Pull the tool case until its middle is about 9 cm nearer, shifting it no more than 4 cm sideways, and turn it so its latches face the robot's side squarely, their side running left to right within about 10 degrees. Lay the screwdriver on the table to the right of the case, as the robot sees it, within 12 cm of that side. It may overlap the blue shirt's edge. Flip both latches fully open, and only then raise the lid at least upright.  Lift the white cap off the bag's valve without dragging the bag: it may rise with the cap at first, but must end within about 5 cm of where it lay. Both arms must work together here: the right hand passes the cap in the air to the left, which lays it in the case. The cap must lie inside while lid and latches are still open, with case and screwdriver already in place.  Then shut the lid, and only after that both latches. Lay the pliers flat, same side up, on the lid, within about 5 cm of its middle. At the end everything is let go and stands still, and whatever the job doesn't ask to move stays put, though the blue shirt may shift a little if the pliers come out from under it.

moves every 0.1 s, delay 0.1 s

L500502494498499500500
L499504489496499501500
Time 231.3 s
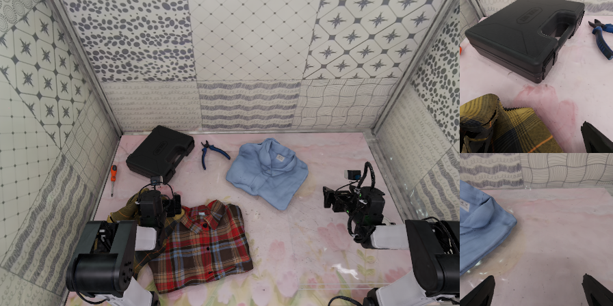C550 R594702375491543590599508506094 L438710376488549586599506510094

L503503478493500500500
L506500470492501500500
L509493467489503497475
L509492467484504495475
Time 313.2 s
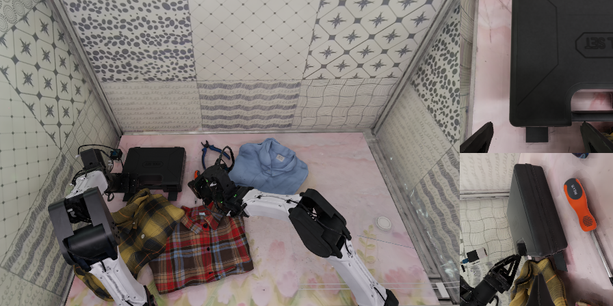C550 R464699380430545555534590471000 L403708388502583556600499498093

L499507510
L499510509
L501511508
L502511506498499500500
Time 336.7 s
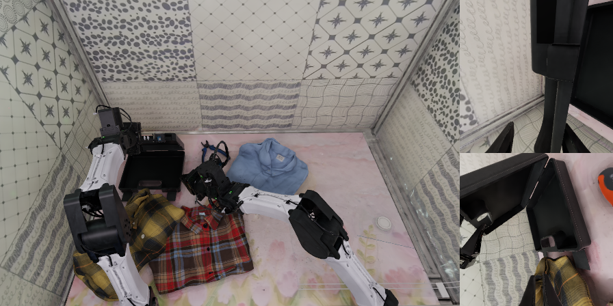C550 R460691380427540556532592475009 L419672418505562578499578438049

R536517483496492488508 L496486516503497499500
R544523482495492485505 L497486518503497500500
R534524484495493487500 L497488513503497500500
R535525483495492486509 L497489511503497500500
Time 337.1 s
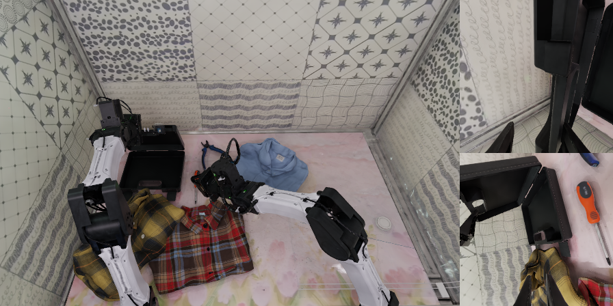C550 R471688377427544553538590477017 L419669424505560580499580440049

R538527481496490485509 L497490509503497499500
R546529479495489483505 L496490512503497500500
R538526482495491485500 L496490510503497500500
R538523483495491485509 L496491510503497500500
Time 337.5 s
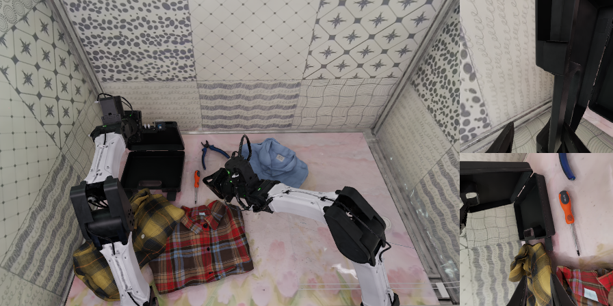C550 R482687374428550549547586481026 L419668428505559581499581441049

R540524480495490485509 L497491509503497500500
R547528477494489483505 L496491511503497500500
R539528479494491485500 L496491509503497499500
R539526480494491485509 L496491507503497499500
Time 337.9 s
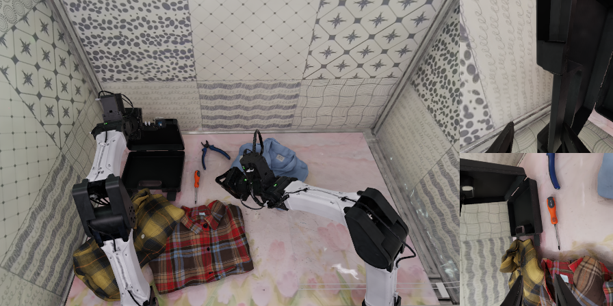C550 R493685372430555546555582486034 L419667430506558581498582442049

R541527477494490485509 L496491505503497500500
R547527475493489483505 L496491506503497500500
R539526477493491486500 L496490505503497500500
R539524478493491486509 L497491504503497500500
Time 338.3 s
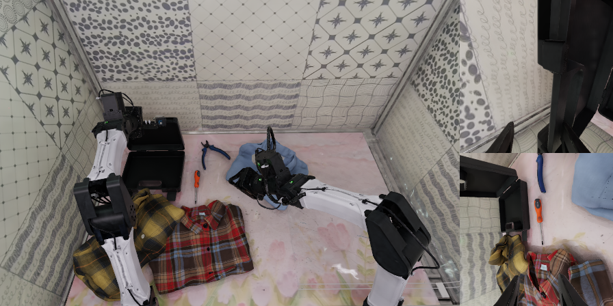C550 R505684370433560544563577492042 L419666432506557582499582443049

R541526475492490485509 L497491502503497500500
R547527473491489484505 L496491502503497500500
R539526476491491486500 L496491502503497500500
R539526475491490486510 L496491502503497500500
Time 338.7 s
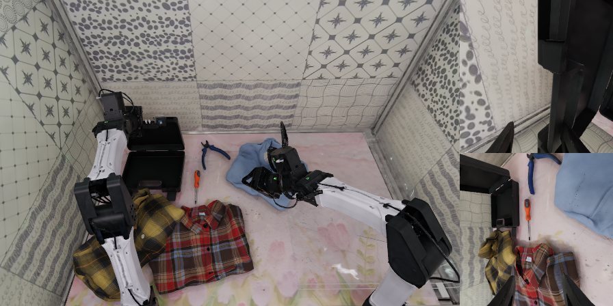C550 R517682369436565542570571497051 L419666432506557582499582443049

R540526472491489486510 L497491502503497500500
R546526470491488485505 L497491502503498500500
R538525473491491488500 L497492502503498500500
R537523473491490488509 L497492502
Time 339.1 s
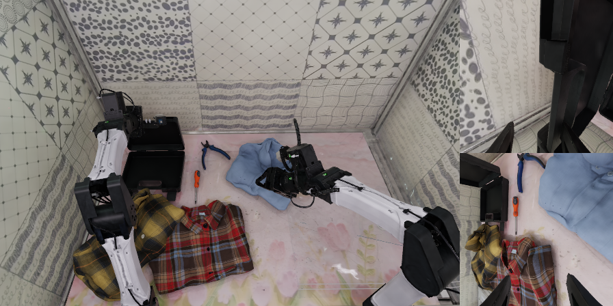C550 R529681367440570540577564503060 L419666432504557582500582443049

R539524471490489487509 L498493501
R545523469490488486505 L499494500
R536522472490491489500 L500499498
R535522471490490489505 L500501496
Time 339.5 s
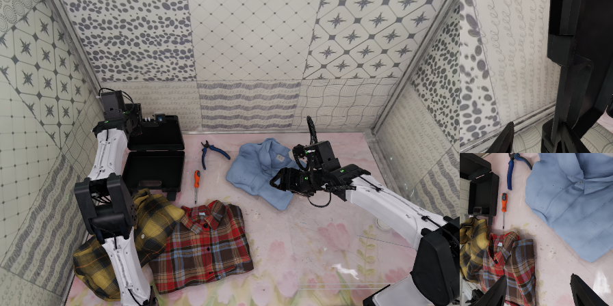C550 R541679365445574539582556509069 L418664434503554584500584446049

R536522470490489489505 L500502496
R542521469490488488500 L500501496
R547521471490487488500 L501501497
R546522470490485488500 L501502497
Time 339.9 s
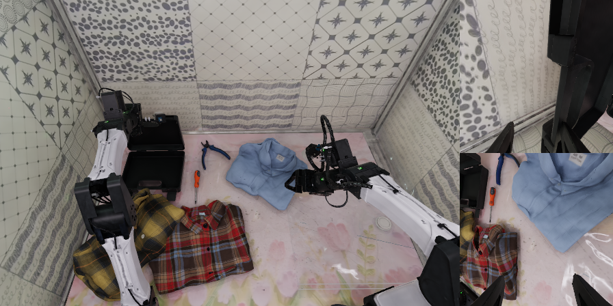C550 R553678363450578538587548516073 L418664434503554584500584446049

R536522471489485489500 L501501497
R534523473489484489500 L501500498
R534522475489482489500 L501500498
R527520478490485492500
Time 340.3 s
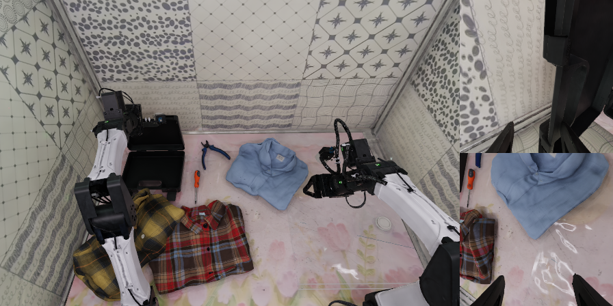C550 R567681360457584533590536524073 L418665433503555583501584445049

R530524478488484491500
R531529477486483490500
R525528478486486492500 L501502500
R530528478486485491500 L501502500
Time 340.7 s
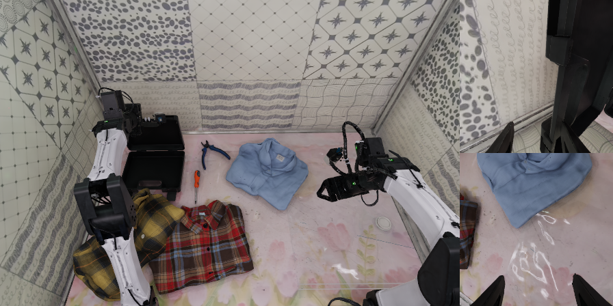C550 R578682359462588529589527536073 L418664433503555584501584445049

R532528477486483490500 L500502500
R525525478486486493500 L500502500
R529527477485486492500 L500502500
R531527476485484492500 L500502500
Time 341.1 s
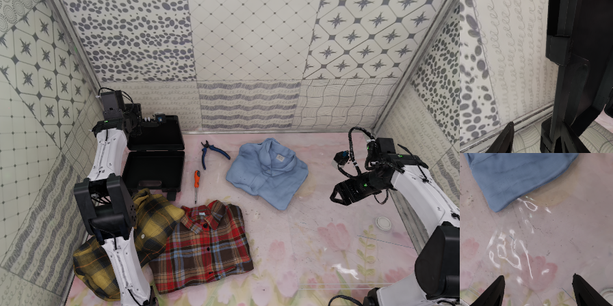C550 R588686359469592524587517546073 L418664433503555584501584445049

R524524477485486494500 L500502500
R528525477485486493500 L500502500
R529526475485484492500 L500502500
R522523477485487495500 L500502500
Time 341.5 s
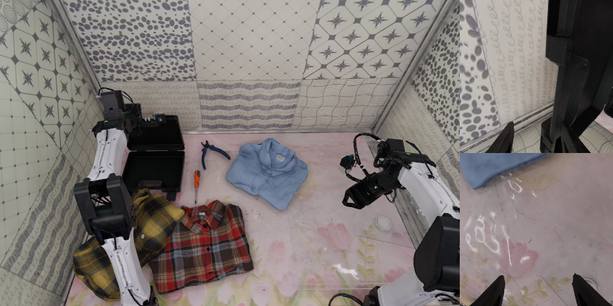C550 R599689358476595520583509556073 L418664433503555584501584445049

R527525477485487494500 L501502500
R530525479486485493500 L501502500
R524523479486488495500 L500502500
R527524480486487494500
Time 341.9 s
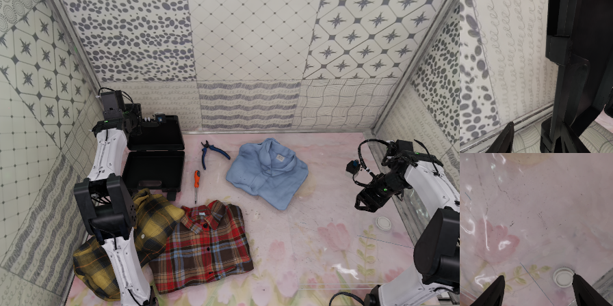C550 R609692357485598516576501565073 L418664433503555584501584445049

R529525481487485494500 L500502500
R523523482487488496500 L501502500
R524524481487488496500 L501502500
R520523481486488497500 L500502500
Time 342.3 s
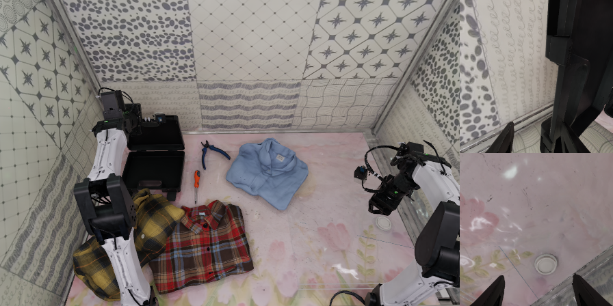C550 R620695356494599513569495573073 L418664433503555584501584445049

R519523481486489497500
R513522481486491499500
R509521480487492500500
R506520480487493502500
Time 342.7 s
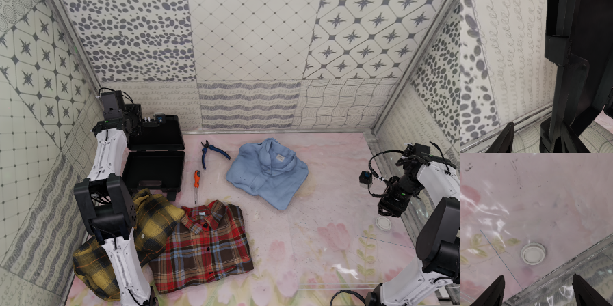C550 R627697356501599511561490579073 L418664433503555584501584445049

R505521480487494503500
R503522479486495504500
R501522479486496504500
R500521480487496504500
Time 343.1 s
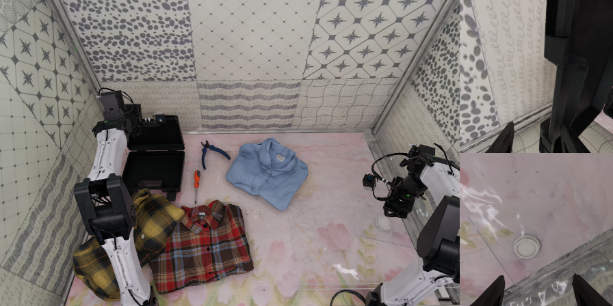C550 R632698356505599511556489582073 L418664433503555584501584445049

R497521478486496506500
R495522476486496507500
R492522476486497508500
R490520477486498508500
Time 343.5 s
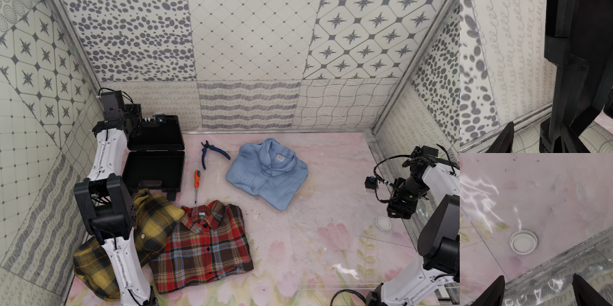C550 R634699355506599510552488584073 L418664433503555584501584445049

R489520478486499508500
R488520478486500508500
R488520478486500508500
R488520479486501508500
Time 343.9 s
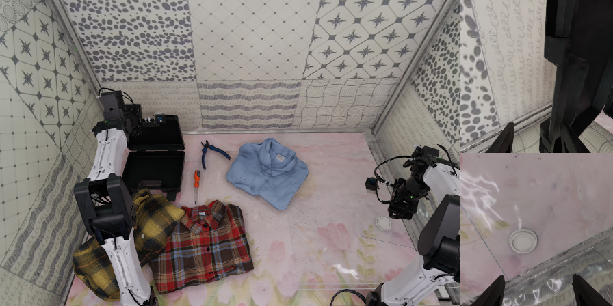C550 R634699355506599510551489585073 L418664433503555584500584445049

R489516480488501507500
R490509483491501506500
R492503487494501504500
R494502490496501503500
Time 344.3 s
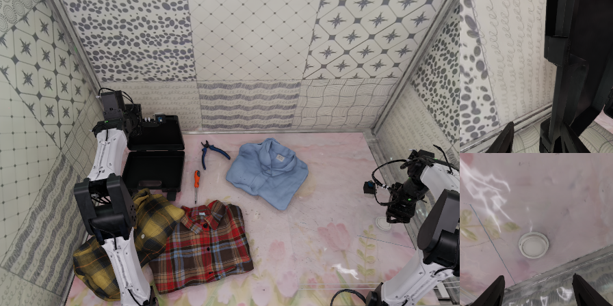C550 R633703352502600502551498586073 L418664433503555584500584445049

R496502494498500502500
R497502497
R498501499
hold
